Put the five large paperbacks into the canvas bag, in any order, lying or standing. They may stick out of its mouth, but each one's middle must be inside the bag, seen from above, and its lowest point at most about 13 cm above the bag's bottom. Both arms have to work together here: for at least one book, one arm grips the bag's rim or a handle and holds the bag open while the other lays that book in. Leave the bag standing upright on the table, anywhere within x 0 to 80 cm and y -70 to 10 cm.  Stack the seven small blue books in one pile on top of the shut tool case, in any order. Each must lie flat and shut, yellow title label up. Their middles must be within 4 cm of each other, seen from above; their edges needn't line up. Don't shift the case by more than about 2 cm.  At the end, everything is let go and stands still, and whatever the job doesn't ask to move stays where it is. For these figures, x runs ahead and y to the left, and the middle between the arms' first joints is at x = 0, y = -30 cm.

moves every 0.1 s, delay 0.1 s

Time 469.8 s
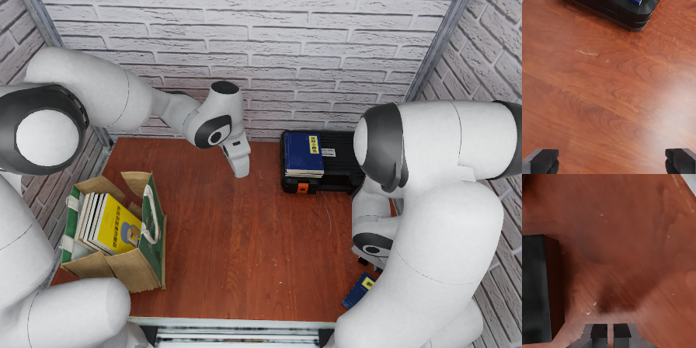C551 R599720332501600499583498444004e565569319 L483681402500600500543500410076e420570321

R503492481500486502506
R506497480499484501505
R509499480498482501506
R510501481498482500505
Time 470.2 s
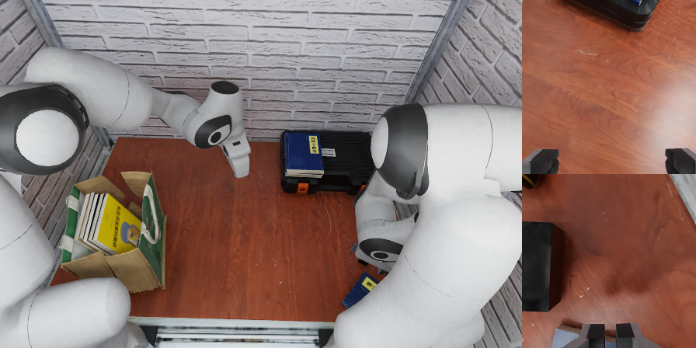C551 R601717329501600499589499455008e568566313 L483681402500600500543500410076e420570321

R510501481498482500507
R510501481498482500505
R509501481498482500506
R509501481498483500505
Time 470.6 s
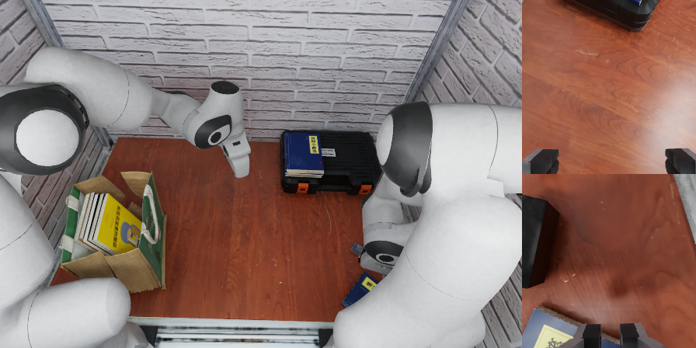C551 R604717325501600498596498472013e570566313 L483681402500600500543500410076e420570321

R509501481498483500506
R509501481498483500505
R509501480498483500506
R508502480498483500505
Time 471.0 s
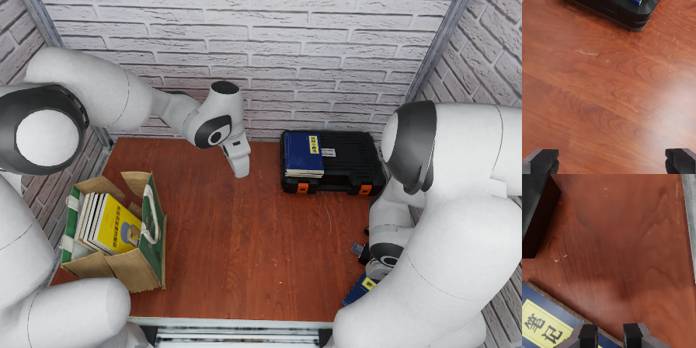C551 R608716321502600497599498488018e572566313 L483681402500600500543500410076e420570321

R508502479498483500506
R508502479497483500505
R508503479497483500506
R507503479497483500505
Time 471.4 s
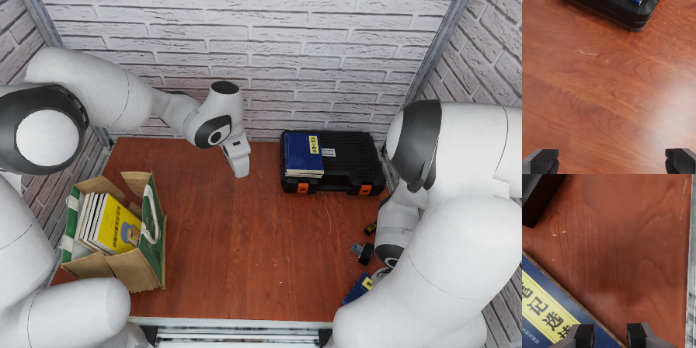C551 R610716318502600497600498503022e573566313 L483681402500600500543500410076e420570321

R507503478497483499506
R507504478497484499505
R508504477497483499506
R508505476496483499505
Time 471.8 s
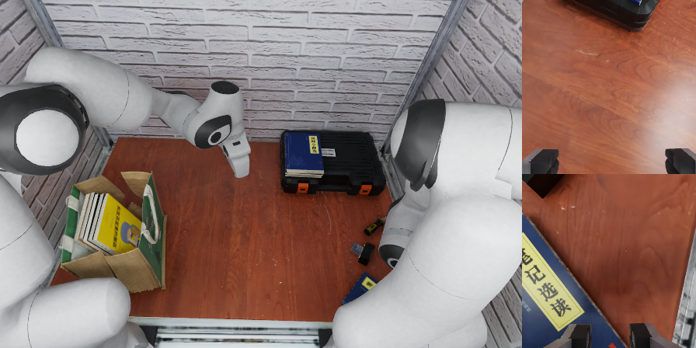C551 R612716313503600497598498522027e575566312 L483681402500600500543500410076e420570321

R508506476496483499506
R507506476496483500505
R507507477496483500506
R506507477496483500505
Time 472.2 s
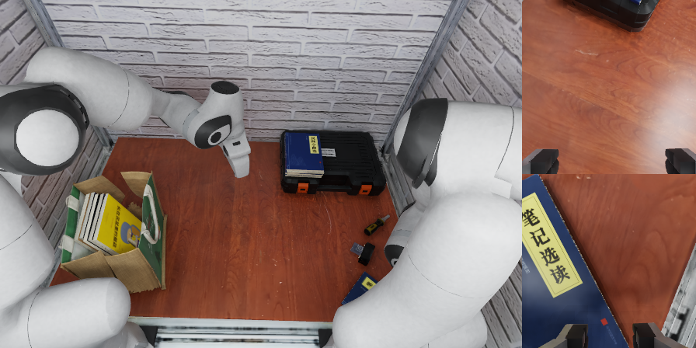C551 R615715308505600496593497538032e576566313 L483681402500600500543500410076e420570321

R505507477496483500506
R505507478496483499505
R505507479496483499506
R505507479496483499505e497512523
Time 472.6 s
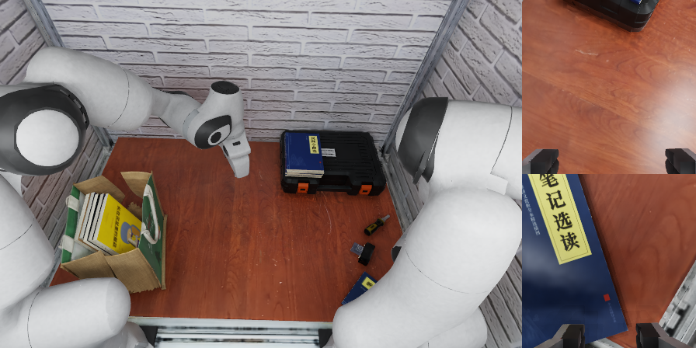C551 R616716303505600496586498550036e577567314 L483681402500600500543500410076e420570321

R505506480496483499506e497512523
R506506480496483499505
R505506484497488499500
R505507485497489499505
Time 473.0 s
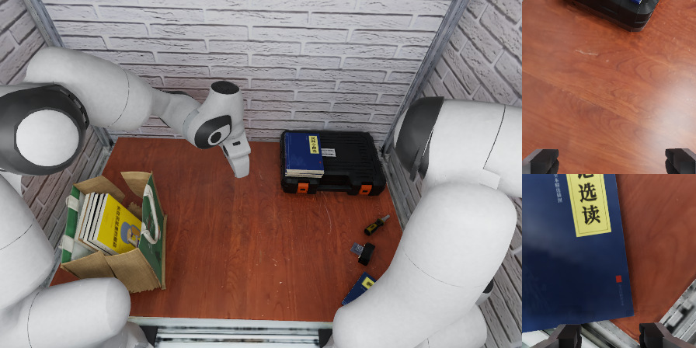C551 R618716298506600495576499565040e577568316 L483681402500600500543500410076e420570321

R504508487497490499505
R505509487497489498500
R505509487497490498500
R506510489497492498500
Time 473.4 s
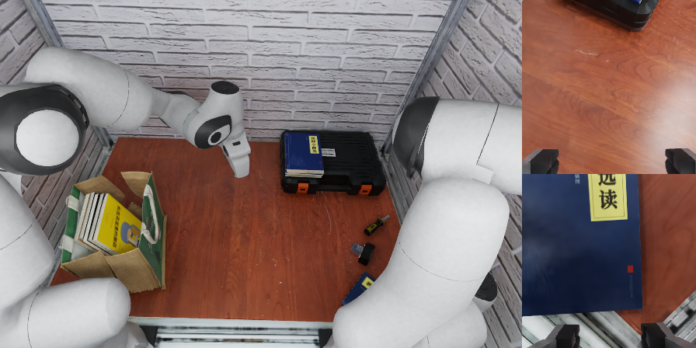C551 R618717295505600495571499570043e577569318 L483681402500600500543500410076e420570321

R506512492497494498500e476528542
R506511495497496497500e473527540
R507509496497496496500
R507506497496497496500
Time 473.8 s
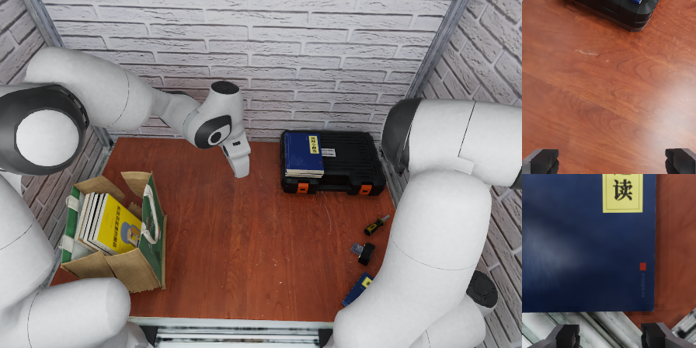C551 R618719293504600496567500574043e575572323 L483681402500600500543500410076e420570321

R508504498497497496500
R508503499498499497500
R507503500499499497500
R506503499499499497500
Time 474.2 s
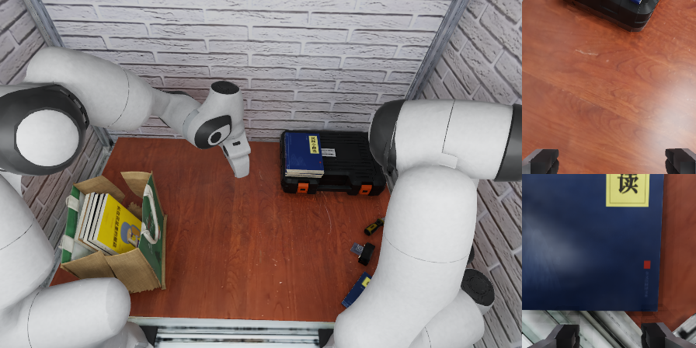C551 R618720293506600494566501575043e572575327 L483681402500600500543500410076e420570321

R505502497498499498500
R503501496
R502501497
hold
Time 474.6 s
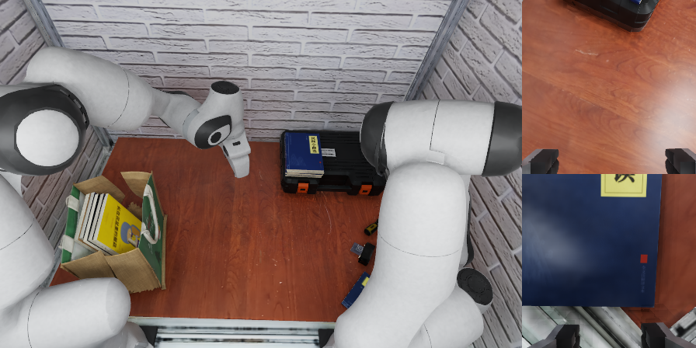C551 R620721293508599493566500575043e570577330 L483681402500600500543500410076e420570321

hold
R498499501
R498499501
R498499501
R498499501
R498499501
R498499501
R498499501
R498499501
R498499501
R498499501
R498499501
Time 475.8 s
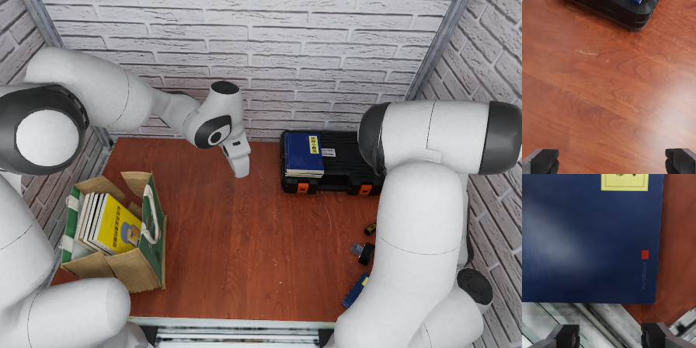C551 R620721292508599492566500575043e570578330 L483681402500600500543500410076e420570321

R498499500
hold
R499499498
hold
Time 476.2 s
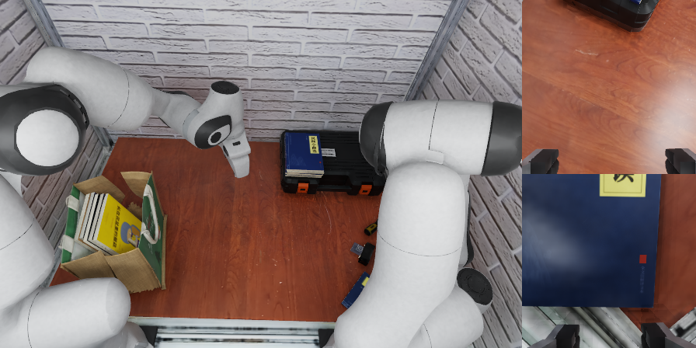C551 R620721293508599493566500575043e570577330 L483681402500600500543500410076e420570321

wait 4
R499502499
R498504498
R497506498500500500500
R497507497500501500500e486515516
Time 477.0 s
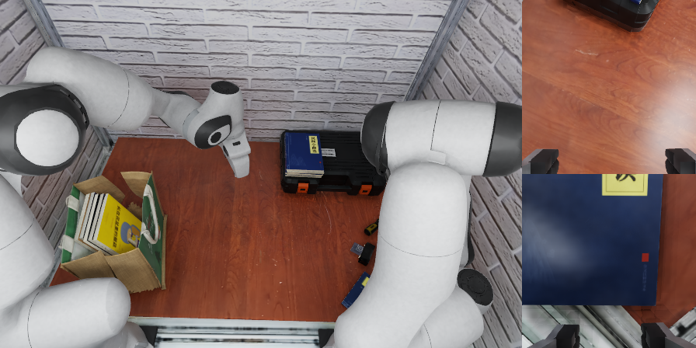C551 R619720292508599493566500575043e571577329 L483681402500600500543500410076e420570321

R497509497e483518520
R498509495
R500509495499501498500
R502509495498501498500
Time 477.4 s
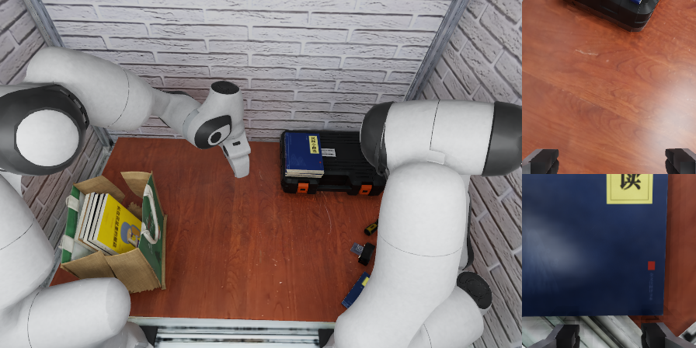C551 R618721293506600495568500574043e570577330 L483681402500600500543500410076e420570321

R503509495497500498500
R504509496497499498500e474528527
R504508497497499498500e474526525
R505507497497499498500
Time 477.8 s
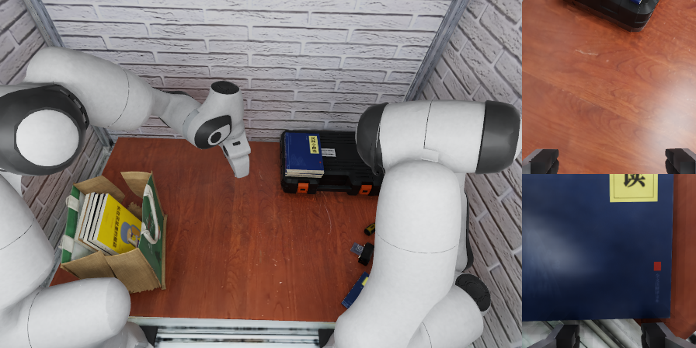C551 R617723292506600495568500573043e569579332 L483681402500600500543500410076e420570321

R506505496497500497500
R506505497498500497500
R506504497498501498500
R506503497498500498500
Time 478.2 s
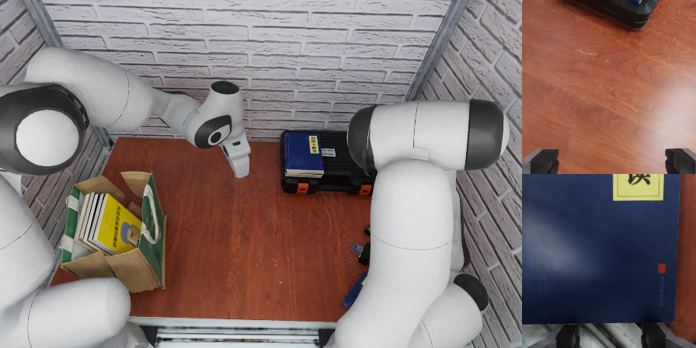C551 R617723292506600495567500574043e566581334 L483681402500600500543500410076e420570321

R506502496497500498500
R506501496498500498500
R505501496
R503500497
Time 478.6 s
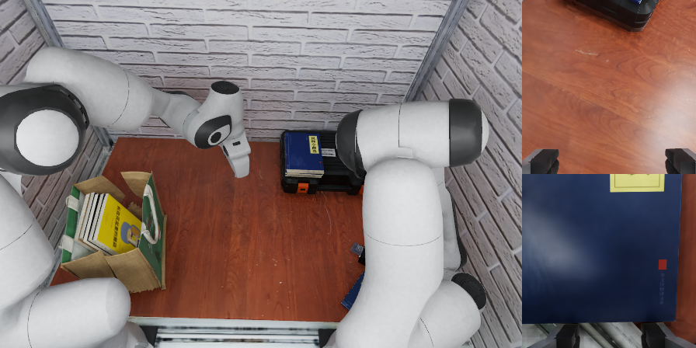C551 R618724292507600493567500574043e563584336 L483681402500600500543500410076e420570321

R502500498
R502499498
R501497499
R500498500
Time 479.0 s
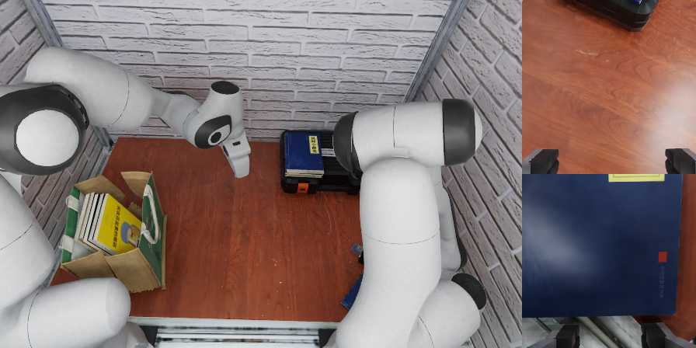C551 R618724291508599493568500574043e562585338 L483681402500600500543500410076e420570321

R499498500
R498498501
R498499501
R498499501
R498499501
R498499501
R498499501
R498499501
R498499501
R498499501
R498499501
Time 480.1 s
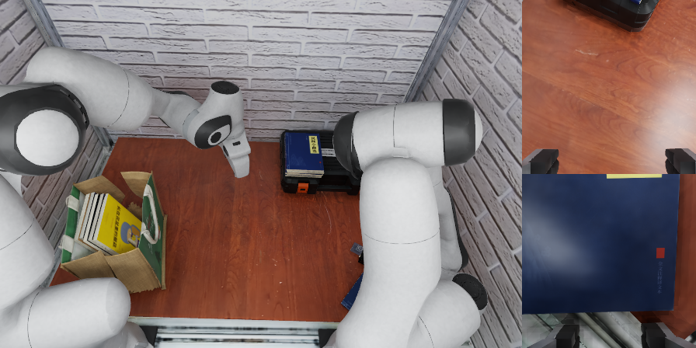C551 R619724291509599493568500573043e562585337 L483681402500600500543500410077e420570321

R498499501
R498499501
R498499500
R498499500
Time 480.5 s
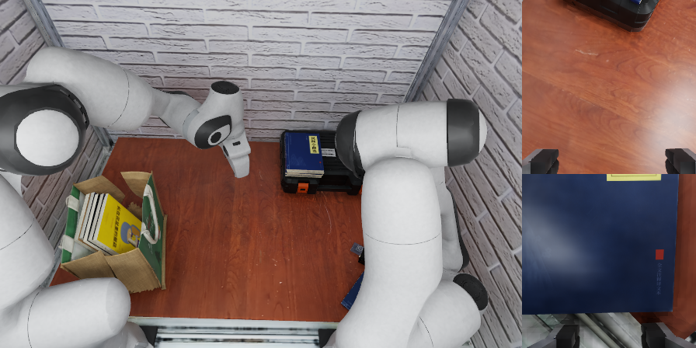C551 R619724291508599493568499574043e563584337 L483681402500600500543500410077e420570321

R498499499
R498500498
R498500498
R499500498
